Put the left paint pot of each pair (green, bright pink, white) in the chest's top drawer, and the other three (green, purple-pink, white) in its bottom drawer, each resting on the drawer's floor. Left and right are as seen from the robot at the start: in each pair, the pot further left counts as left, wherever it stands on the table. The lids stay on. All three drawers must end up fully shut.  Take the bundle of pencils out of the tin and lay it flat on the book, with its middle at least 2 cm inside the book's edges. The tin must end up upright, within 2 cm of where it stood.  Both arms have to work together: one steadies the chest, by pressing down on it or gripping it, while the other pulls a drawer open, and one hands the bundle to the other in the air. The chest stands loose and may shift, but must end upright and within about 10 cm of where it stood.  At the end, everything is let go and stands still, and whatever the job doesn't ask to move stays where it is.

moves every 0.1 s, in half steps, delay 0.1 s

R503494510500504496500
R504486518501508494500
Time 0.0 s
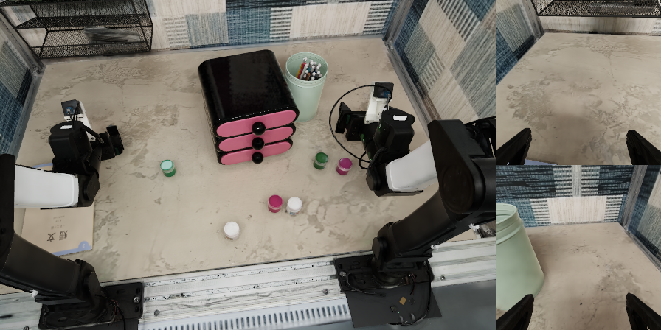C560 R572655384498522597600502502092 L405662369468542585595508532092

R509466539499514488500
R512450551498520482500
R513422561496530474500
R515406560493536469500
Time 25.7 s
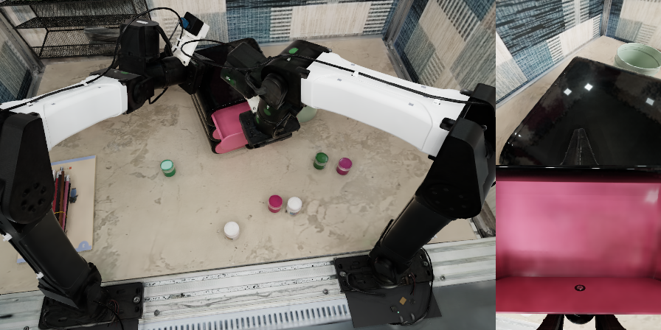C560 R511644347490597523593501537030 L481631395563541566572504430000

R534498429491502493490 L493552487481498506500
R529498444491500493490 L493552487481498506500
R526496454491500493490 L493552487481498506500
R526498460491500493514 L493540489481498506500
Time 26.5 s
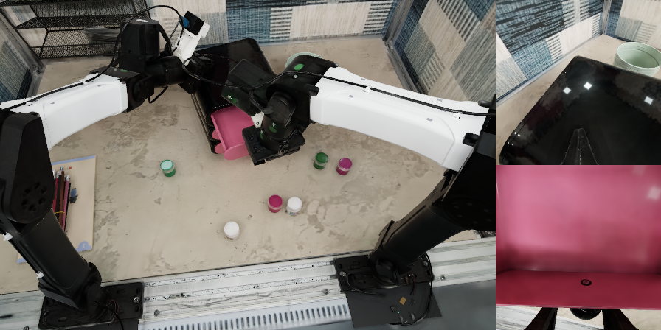C560 R513644338491597521592501538047 L481631395562544565572502430000

R522472478496504496500 L491456487487498507500
R516458483 L473452482493500511500
R509446487 L456448476500502518500
R497440486500496504500 L435464458504508526514
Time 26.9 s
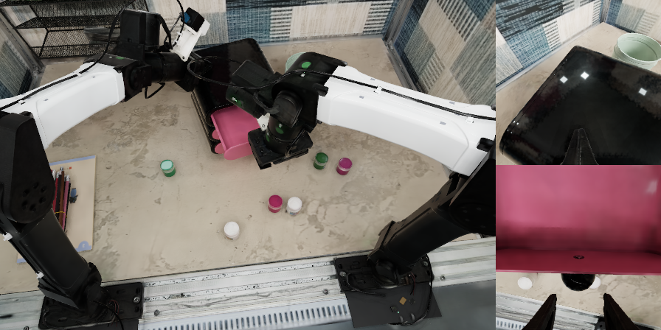C560 R515641335492598518592500538047 L480632393560552561572498430000

R490442479500488504500 L415478442505512535510
R471462465501468506500 L404508421499518540527
R454480454501450508500 L404536405492524543519
R439514440501430508510 L415550392488532541530
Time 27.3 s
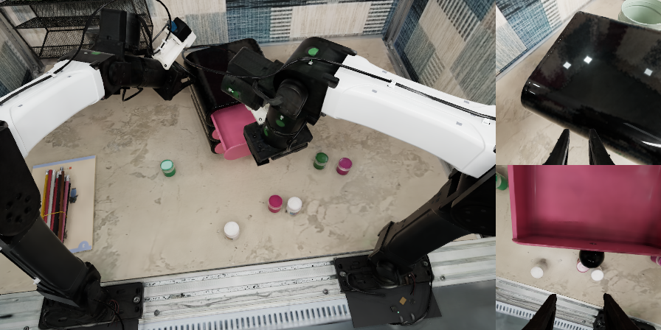C560 R512633332488598518589503546047 L468636384553565554568505427025

R427538435503414508510 L426542387491538535519
R428570427504404504514 L438532384494542528526
R428586425506398503509 L450526385492544521517
R437590434508406503509 L465520397495542514514
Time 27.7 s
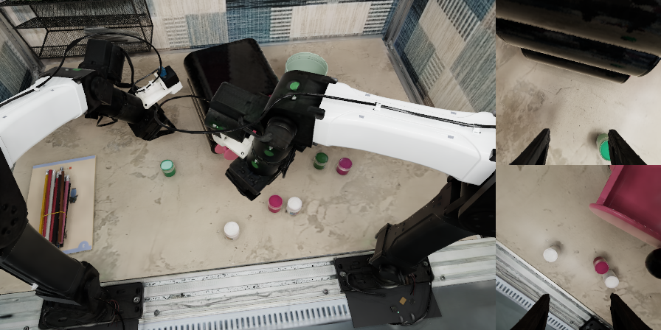C560 R503643318481598509557503582065 L453654363544584530554501416065

R443592441508414505505 L474516409497538508505
R453584460506434505500 L488512433502532502500
R460576472504450504500 L496506455506526501500
R465556489503470506500 L507496487514518497500
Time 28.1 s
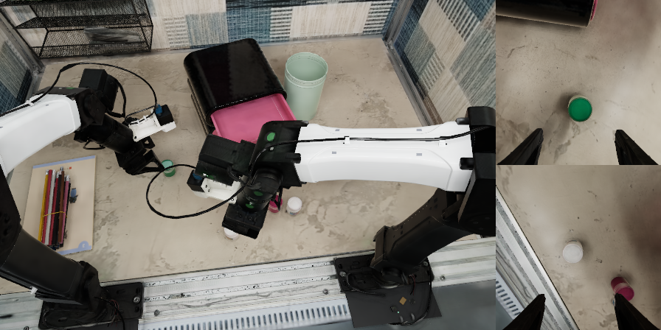C560 R499657309480598504523501597069 L448664347543590512542493409070

R470544497501482506500 L511490509518512496500
R478526500501490506500 L512478521521508494500
R482516500500494504500 L511468531523506492500
R488512499 L509466531523506492500
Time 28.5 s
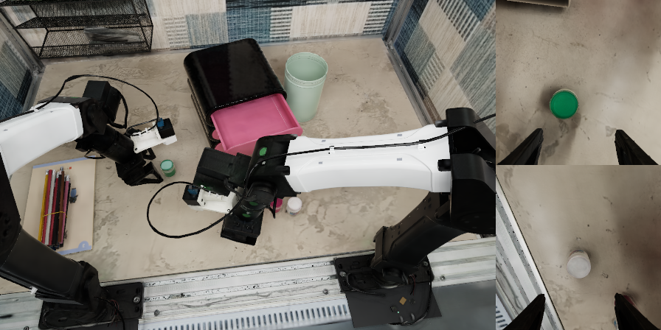C560 R496661309477597504517500599069 L448667345543590510539492408070

R490510499 L510466527521506494500
R494510499 L512466525521504494500
R496512498 L510466525519504494500
R496510500 L508468523517504493500
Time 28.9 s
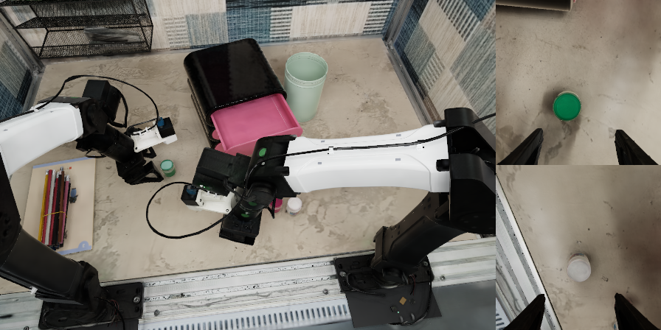C560 R495661309477597503516501599069 L448666346543589512538494408070

R498506500 L507470517514502495500
L505476512510502497500
L503484510508500499500
L501492508
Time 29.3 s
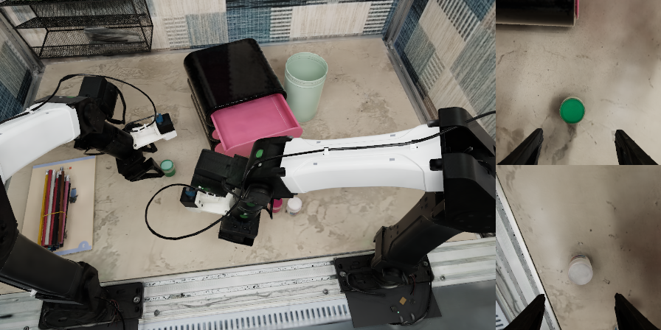C560 R495662309477597502515501599069 L449663347546587516537498407070

L499496506
L500498504
hold
hold
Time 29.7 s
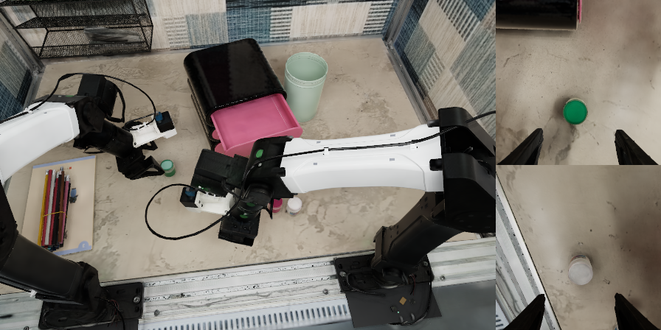C560 R495662309477597502515501599069 L450663348546587517537499407070

hold
R500508500
R498516500
R494532501
R490542503
R488548505
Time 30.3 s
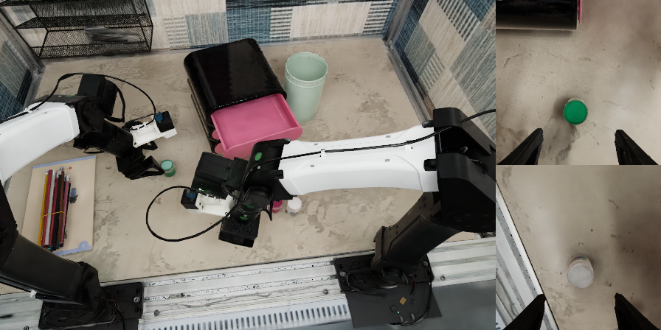C560 R495666309478598502515501599069 L450663348546587517537499407070

R486548505
R484542505
R484536505
R486526505
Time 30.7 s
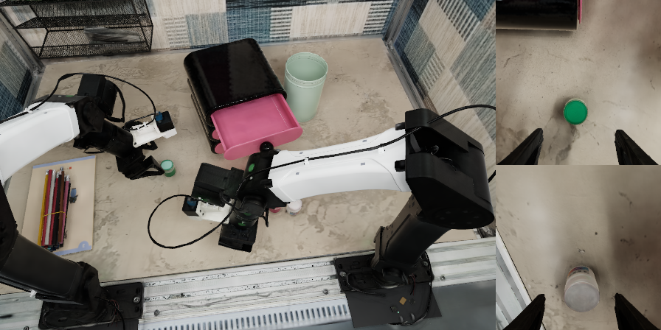C560 R494673309479598502515501599069 L450663348546587517537499407070

R488520503
R490512501
R492508501
R496504502502500502486
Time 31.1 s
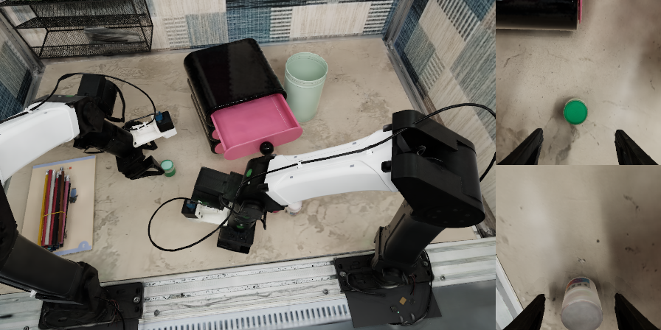C560 R493677309478597502515501599069 L450663348546587517537499407070

R498504502502500502486
R500504502500500500478
R500502502500500500485
R500502502500500500471
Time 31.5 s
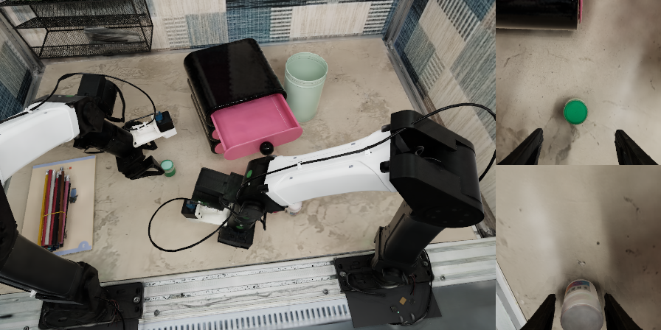C560 R493677309477597502515501599042 L449663348546587517537499407070

R498502500500500500478
R500502500500500500468
R500502500500500500468
R500490502500500500468
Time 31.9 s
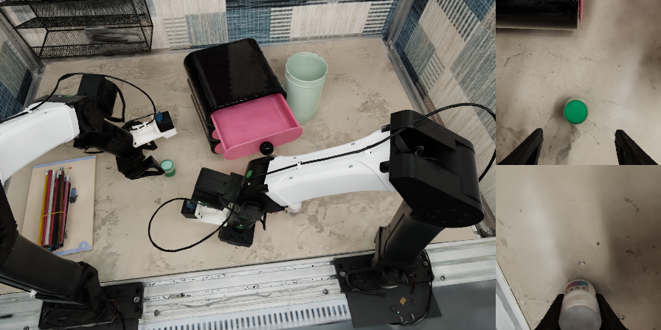C560 R493677309477597502515501599032 L449663348546587518537499407070

R500476500
R502458500
R502438500
R495408512500508504490
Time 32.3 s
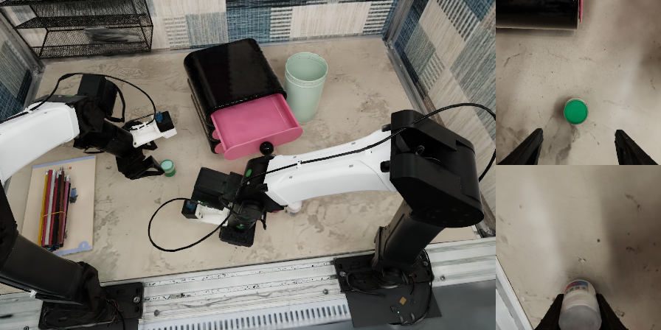C560 R493675309479598502515501599032 L449663348546587518537499407070

R492386519497514508490
R491360539493528511490
R497346554487540511490
R510338565483550513490
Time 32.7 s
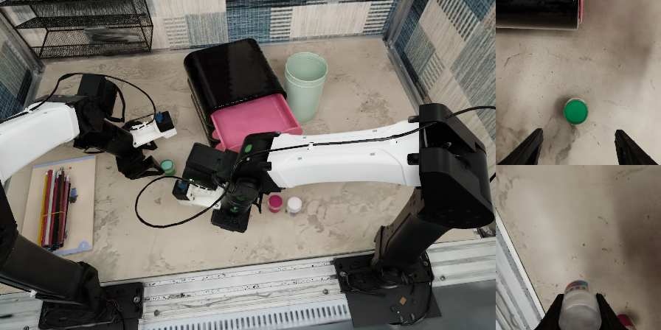C560 R490661314475597503521503598032 L449663348546587518537499407070

R522336566481556512490
R542348566481562508490
R555356565482564504490
R572390573484568497490
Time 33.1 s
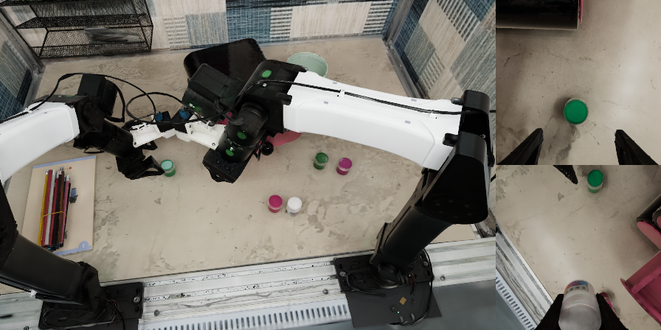C560 R489636328466594506547511587032 L449663348546587518537499407070

R581424581487572489490
R595468589490574477490
R600488595494576471490
R597500587500568472490
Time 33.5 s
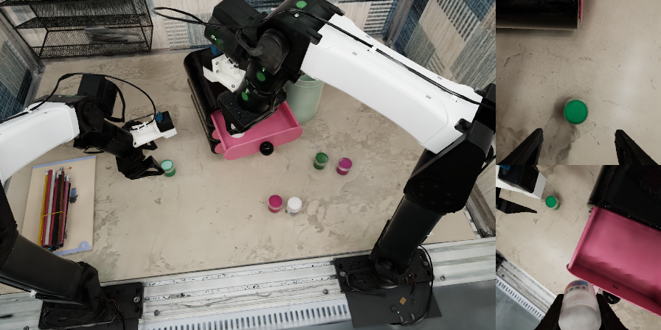C560 R499623344471595513575514565032 L449663348546587518537499407070

R590504576504560474490
R568514550506544480490
R547522532505530484490
R529524517505518490490
